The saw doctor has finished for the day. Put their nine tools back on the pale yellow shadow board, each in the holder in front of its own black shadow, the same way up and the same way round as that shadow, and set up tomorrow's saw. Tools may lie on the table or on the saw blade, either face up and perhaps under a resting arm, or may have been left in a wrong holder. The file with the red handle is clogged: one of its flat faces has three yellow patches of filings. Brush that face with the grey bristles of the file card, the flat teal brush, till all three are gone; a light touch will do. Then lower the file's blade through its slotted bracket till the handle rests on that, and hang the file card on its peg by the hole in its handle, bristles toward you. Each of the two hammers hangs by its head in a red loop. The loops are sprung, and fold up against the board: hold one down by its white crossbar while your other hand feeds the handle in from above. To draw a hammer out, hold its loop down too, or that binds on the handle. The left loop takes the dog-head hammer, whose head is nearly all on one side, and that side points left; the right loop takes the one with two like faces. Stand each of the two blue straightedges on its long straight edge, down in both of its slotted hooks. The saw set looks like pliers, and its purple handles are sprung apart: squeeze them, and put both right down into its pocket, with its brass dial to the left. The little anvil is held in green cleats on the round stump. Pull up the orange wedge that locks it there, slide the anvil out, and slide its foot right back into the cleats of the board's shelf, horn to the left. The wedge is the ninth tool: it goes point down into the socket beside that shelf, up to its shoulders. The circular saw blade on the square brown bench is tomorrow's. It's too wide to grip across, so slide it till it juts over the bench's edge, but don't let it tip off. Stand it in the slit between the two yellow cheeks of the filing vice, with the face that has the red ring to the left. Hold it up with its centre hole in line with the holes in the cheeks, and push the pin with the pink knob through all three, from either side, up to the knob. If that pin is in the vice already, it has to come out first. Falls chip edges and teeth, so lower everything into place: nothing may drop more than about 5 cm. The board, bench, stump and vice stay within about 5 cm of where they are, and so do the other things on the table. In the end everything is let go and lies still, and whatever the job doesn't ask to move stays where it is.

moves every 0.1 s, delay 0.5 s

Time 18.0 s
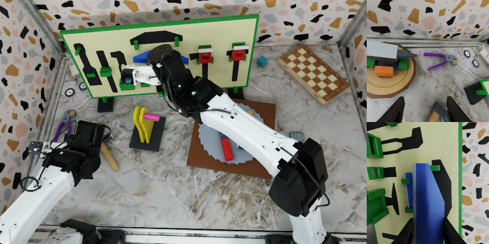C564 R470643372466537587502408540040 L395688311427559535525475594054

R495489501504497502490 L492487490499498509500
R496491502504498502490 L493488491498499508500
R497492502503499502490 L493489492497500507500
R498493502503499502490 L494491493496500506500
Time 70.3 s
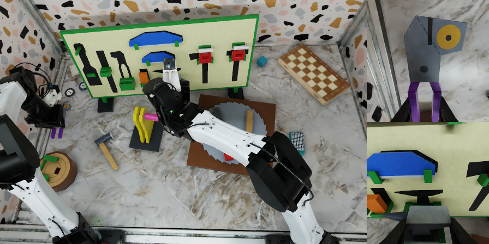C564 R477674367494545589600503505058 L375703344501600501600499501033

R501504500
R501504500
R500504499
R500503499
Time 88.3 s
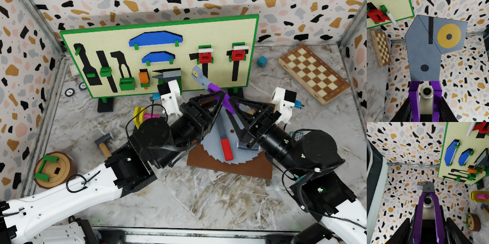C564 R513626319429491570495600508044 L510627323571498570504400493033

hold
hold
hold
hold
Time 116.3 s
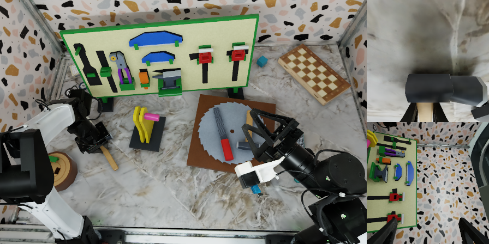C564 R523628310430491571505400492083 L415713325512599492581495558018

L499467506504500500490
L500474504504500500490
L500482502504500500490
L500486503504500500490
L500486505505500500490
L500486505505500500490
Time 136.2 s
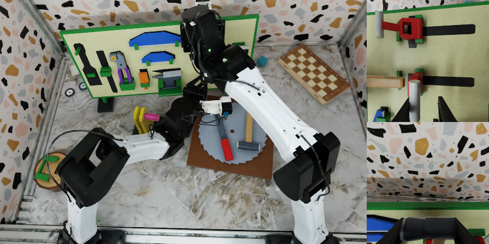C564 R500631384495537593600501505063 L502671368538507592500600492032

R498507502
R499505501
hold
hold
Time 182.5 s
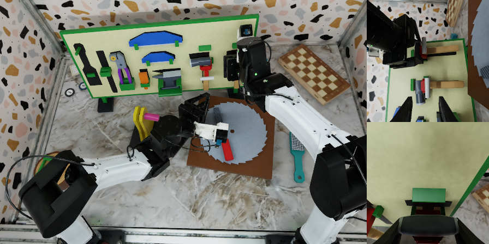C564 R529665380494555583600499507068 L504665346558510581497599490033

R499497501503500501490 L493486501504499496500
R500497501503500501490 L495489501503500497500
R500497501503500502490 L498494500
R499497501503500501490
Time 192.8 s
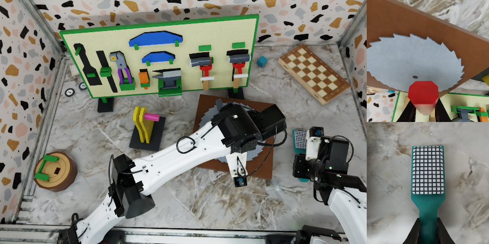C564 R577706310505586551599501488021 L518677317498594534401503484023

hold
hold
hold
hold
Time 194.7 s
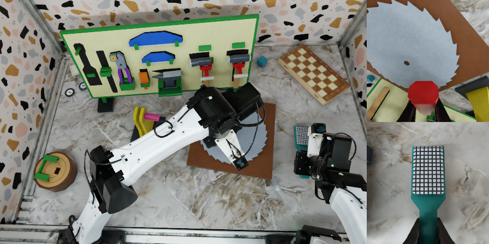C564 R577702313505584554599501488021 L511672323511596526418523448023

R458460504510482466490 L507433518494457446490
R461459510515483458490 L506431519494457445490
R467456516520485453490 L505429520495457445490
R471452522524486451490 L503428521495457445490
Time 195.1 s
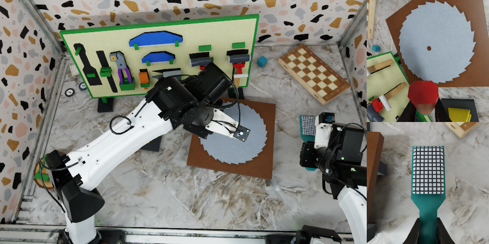C564 R577688315506582557599500489021 L507660327536589528462541417023

R471446526528486450490 L501430521496458448490
R468441528530485450490 L498431521497460450490
R464437529531483451490 L497439517499467457490
R460434529531482452490 L496446513500473464490
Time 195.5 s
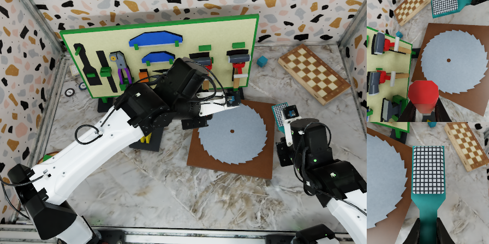C564 R558676318510573568594471517021 L505649331553574542519538409023

R461437526529483455490 L498456507502482473490
R461443522527483457490 L501463502504490480490
R469455516522487464490 L503465498506495485490
R475462511518489470490 L504467497507498487490
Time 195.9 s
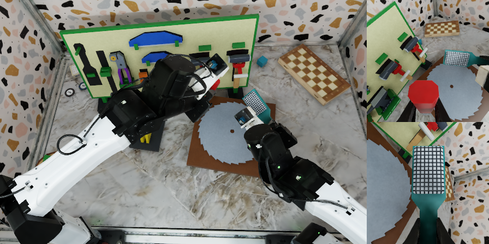C564 R544664325520548585562426527021 L504637337557556560565514425023

R485474505512493481490 L504467496507499488490
R491484501508496490490 L504468496508500489490
R496491499505498496490 L504471496507500490490
R497496499503498498490 L503478498506501493490
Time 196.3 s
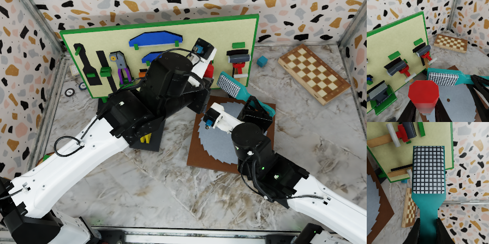C564 R530649335513518598518403516021 L503633340553550568579499439023

R498499499 L503488501504500496490
R498500498 L503498503
R499502498 L502504502
R500503499 L501505501
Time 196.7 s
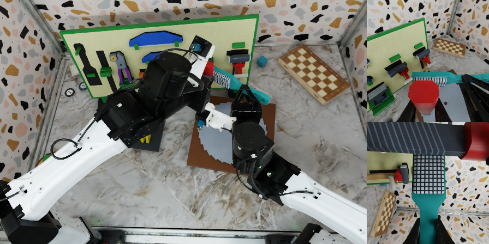C564 R526641338509506599497400506021 L503629339555546570580496440023

R500503499 L501505501
L501504501
L501503501
L501503500
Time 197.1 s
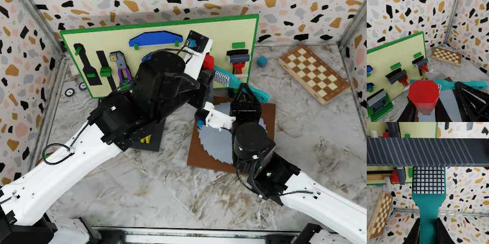C564 R526640337507503600495400504021 L504623339557539572580494440023

L501503500
L501503501
L501503501
L500503501
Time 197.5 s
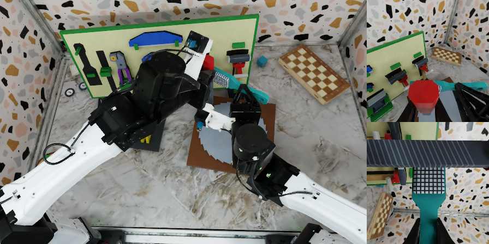C564 R526641337507503600495400504021 L504624339557539572580494440023

L500503501
L500503501
L500502500
L500502500
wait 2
R497496494502500498490
R492493489505499496490
R489492484505498496490 L500500501500500499490
R490490484504499497490 L500499501
R494490489503500499490 L501498502501500499490
R497490493503500500490 L501497503502500498490
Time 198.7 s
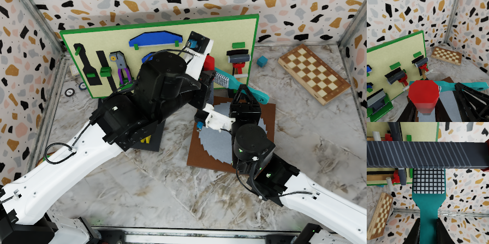C564 R525641337506503600495400504021 L504624339557539572580494440023

R497500495502499500490 L501493504503500497490
R497510496501498499490 L500490504503499496490
R497517496 L501489504504499496490
R496522497 L500487504504499496490
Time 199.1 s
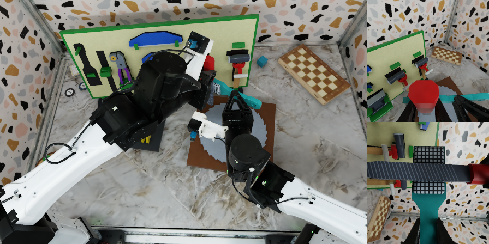C564 R520641333503501600491400502021 L504624339557540572580494440023

R495523499 L500487505504499496490
R493524499 L500486505504499496490
R494523499 L500486505504499496490
R495522499 L501486504505499495490
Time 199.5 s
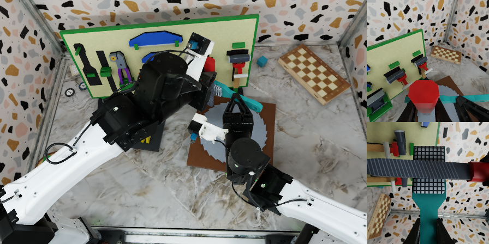C564 R521642332505500600491400501021 L504625339557540571579494439023

R495521500 L500486504504499496490
R495521500501498500490 L500487504504499496490
R495522500 L500487504504499496490
R496523500 L501488503504500496490
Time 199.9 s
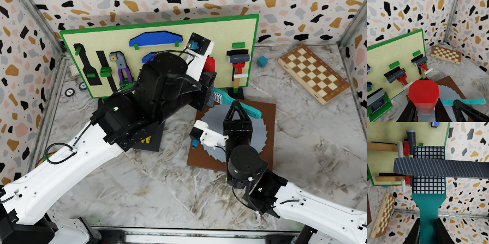C564 R522650331505501600490400501021 L504625339557540571579494440023

R502514506502499500490 L500494501502500498490
R508504512502501501490 L500500498500500500490
R506473512502502501490 L500501498
R505448510502504501490 L498504498
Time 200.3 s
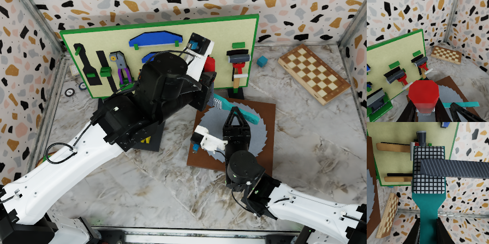C564 R522657331505501600490400501021 L504625339557540572580494440023

R498429505502503501490 L497506498
R498425501 L498506497498501502490
R494459495497502495490 L498506498
R490489490494501491490 L498505498
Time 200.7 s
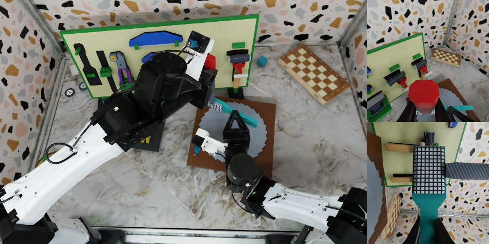C564 R523662332505501600490400501021 L505623340558537573580494440023

R489509492494500490490 L499504498499500501490
R491509495495498492490 L500501499
R492514498497497493490 L501495501501500498490
R492522498497497493490 L500490502503500497490
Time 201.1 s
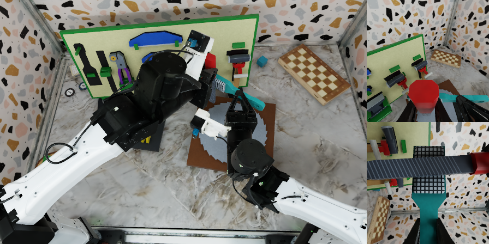C564 R523639334507494600499400494021 L505623340558537573580494440023

R493528498497497494490 L500490502503500497490
R492532499497497494490 L501489501503500497490
R492529499499497496490 L501489501503500497490
R492527499500497497490 L501489501503500497490
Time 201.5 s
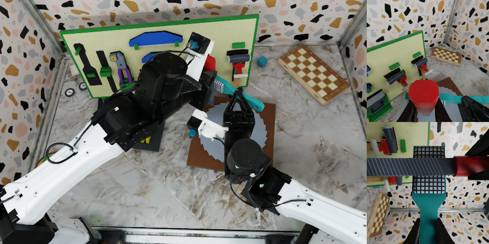C564 R522638331509497600495400498022 L504625339557539572580494440023

R492525499500497498490 L501489502503500497490
R493523499500497498490 L501489501503500497490
R493522499501497499490 L500490501503500497490
R494523499501497499490 L500491501502500498490
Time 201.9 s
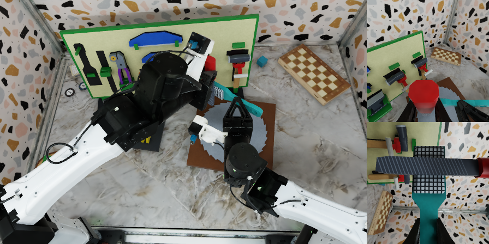C564 R522645331509500600492400500022 L505624339558539572579494440023

R494524499500497499490 L500492501
R494524499500497499490 L500493500
R500513505501498500490 L499500498500500500490
R506505511501499501490 L498506497498500502490
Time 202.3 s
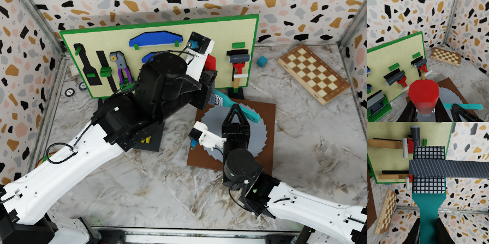C564 R522653331510500600491400501022 L505624339558538572579494439023

R506475513 L498506497498500502490
R506450514501498501490 L497511496496500504490
R499430508 L496512495496500504490
R495425503 L496512495495500505490
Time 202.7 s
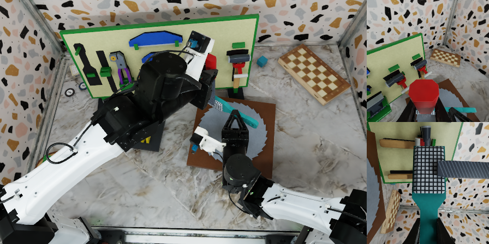C564 R523661330510500600491400501022 L505623340558537572579494439024

R490459496497498496490 L497512496496500504490
R487491492495498492490 L497511496496500504490
R486511492494497491490 L497510497496500503490
R488510495495497493490 L498507499498500502490
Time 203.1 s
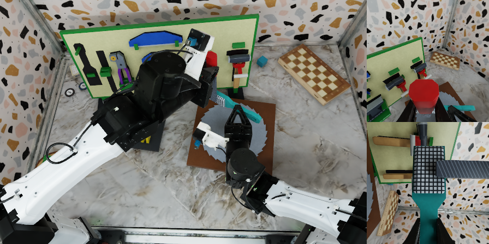C564 R524653333509498600493400499022 L505622340559534573579493439024

R490516497496497493490 L499499500
R491524498497497493490 L500495500501500499490
R492530498497497494490 L500494501
R491534499497496494490 L500493501
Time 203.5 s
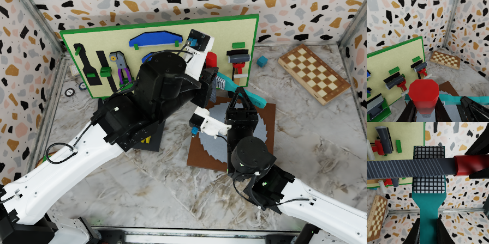C564 R522636332507496600497400496022 L505623340558536573579493440023

R492529499498496496490 L500493501502500498490
R492525499500496498490 L501492501502500498490
R493523500501497499490 L501492501502500498490
R493524500501497499490 L500492501502500498490
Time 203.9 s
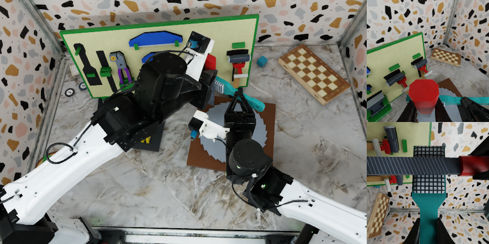C564 R522640331508498600494400498022 L505624340558538572579494440023

R494523499501497499490 L500492501
R495521499 L500494501
R495521499 L500495500
R495522500501498500490 L500496500
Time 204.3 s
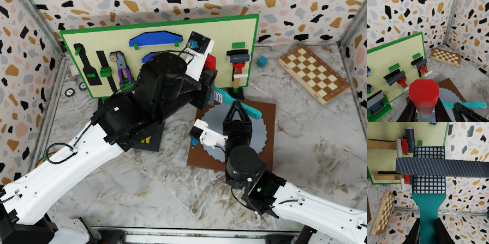C564 R522650331507500600490400501022 L505624340558538572579494440023

R500513506501499500490 L499502499499500501490
R507504512501500501490 L498508497497500503490
R511502516 L496508495496501504490
R513507518 L494509494494501505490
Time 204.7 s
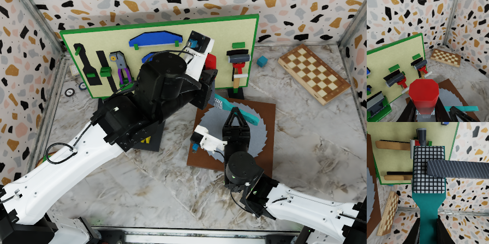C564 R522658331507500600490400501022 L505623340558537572579494439023

R506509512501499502490 L490504492492503506490
R500507507500497503490 L486501490489504508490
R496501503500493509490 L481505487486506509490
R496498503500491515490 L480514485483507511490
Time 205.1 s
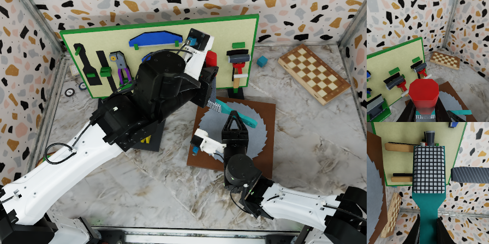C564 R523662332507500600490400501022 L505621340559534573579493439024

R494497502496486526490 L480536482479509513490
R491495502493481535490 L480550481476510514490
R486495501486476544490 L482564480475510513490
R482500500480473549490 L482565478477510511490
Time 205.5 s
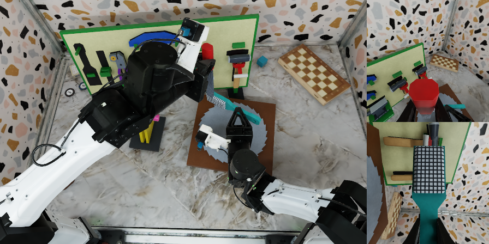C564 R525665335506500600492400501022 L502613340560533573579492439024

R478506499472471552490 L485561478480509509490
R475508498466470554490 L488554479482508507490
R474506497461472554490 L493540483486506506490
R473501495458473553490 L496531485489505505490
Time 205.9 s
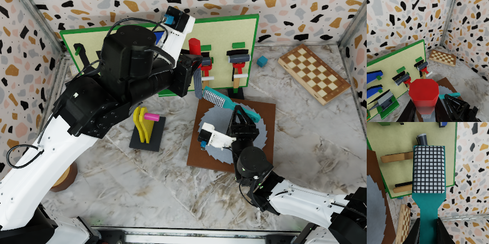C564 R524663336493501600518402502022 L496611338562541567576490436023

R475498493461477545490 L497526487490504505490
R478498492464481538490 L496526488490503505490
R483499492475487525490 L496526488490502505490
R489498495484491515490 L495526489491502505490
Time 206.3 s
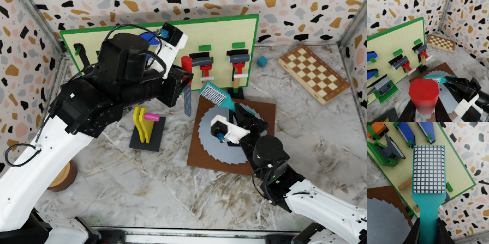C564 R521663337467511594560426530022 L491622336563552558573486433023

R494499498491495507490 L496524490491502505490
R497496501496498504490 L496517492493501504490
R499495503 L498509495496501502490
R499494504 L499505498
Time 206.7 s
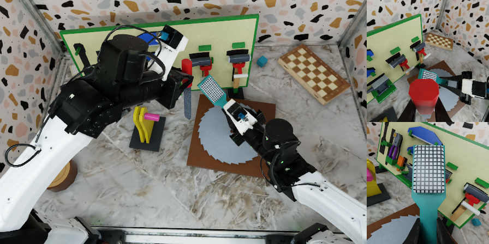C564 R515663336443520580575472560022 L491623335564552556572485432023

R500495504 L500503500
R500497503
R501501502
R501503501
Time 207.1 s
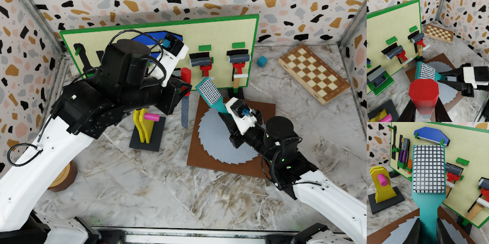C564 R513664334437522575574486566021 L490629332563559551571483432023

hold
hold
hold
hold
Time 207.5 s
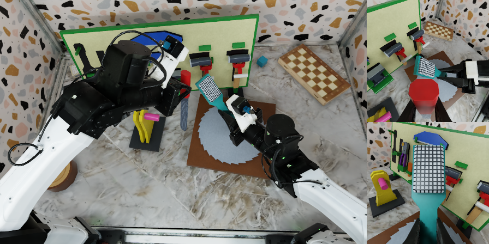C564 R513662335437521575574487566021 L490629332563560550571483432023

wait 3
L492498506501497501490
L483498512502494501490
R494502492498498498490 L467496521502488502490
R488504485496496497490 L456495528503484503490
R478509471493493495490 L445493533504480504490
R470509460491491493490 L438492536505478504490
R464515452489490490490 L435491538505477505490
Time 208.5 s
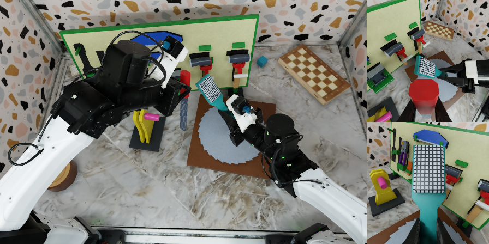C564 R513663335437521575574487566022 L489630333562560551572483433023

R463522450486489488490 L434489538505477505490
R466532449484489485490 L435487539506477505490
R469539449483490483490 L436488542506477505490
R472546449484489481490 L437494545504476506490
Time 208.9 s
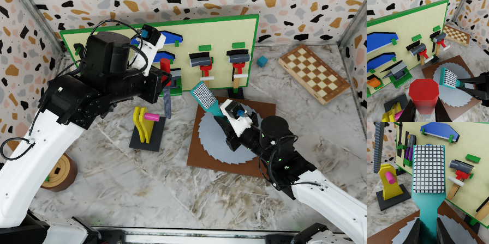C564 R508666330433527569569489571022 L476630343552560561582485445023

R474551449484489479490 L437497547504476506490
R479554450485488478490 L441496544504477505490
R481553451487487477490 L443493540505479504490
R488553457489487477490 L455491533505482503490
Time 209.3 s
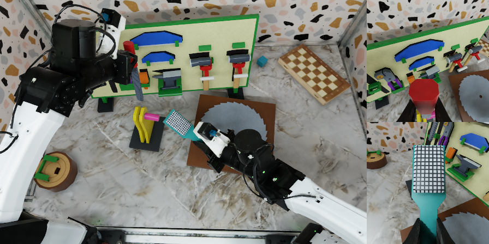C564 R494671313426542553554491583022 L454627355532558575594491467023

R492553462490487478490 L464492528505485503490
R498546473493489481490 L479494519503490502490
R501538479495490484490 L489496512502494501490
R502522486497492490490 L495497508502496500490
